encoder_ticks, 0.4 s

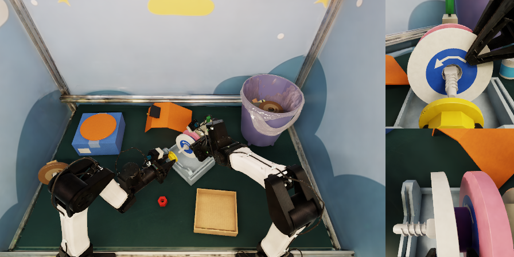R joints 26 97 63 -7 -15 -12, 403 -65 136, 55 54 -64, 70 -72 0, 23. L joints -32 113 29 81 14 0, 354 34 111, 69 -72 -6, -72 -69 0, 33. Camera -133 -43 882, 64 -2 -76, 0 -100 2
2342,3151,2762,1965,1881,1909,23,1688,3339,2379,2971,2204,2052,33

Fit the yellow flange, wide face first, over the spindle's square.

2328,3055,2724,1906,1868,1881,23,1688,3339,2379,2971,2204,2052,0
